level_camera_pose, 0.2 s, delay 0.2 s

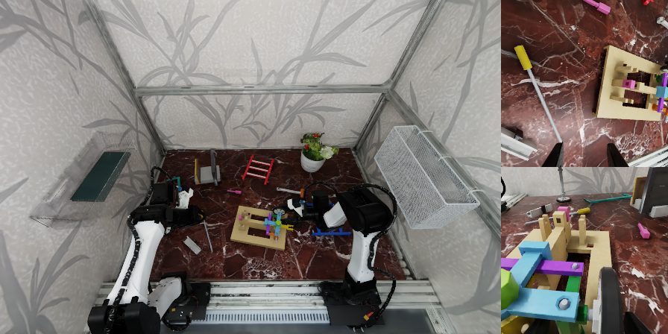R 123 841 417, -98 20 8, 8 2 100, 57. L -203 717 347, 42 83 38, 89 -45 1, 33. Camera 888, -1 77 64, 100 1 0
R531710354402520508508502600057 L449679337542583538589455501033

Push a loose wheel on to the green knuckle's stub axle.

R530710355403521510510501599057 L449679337542583538589455501034
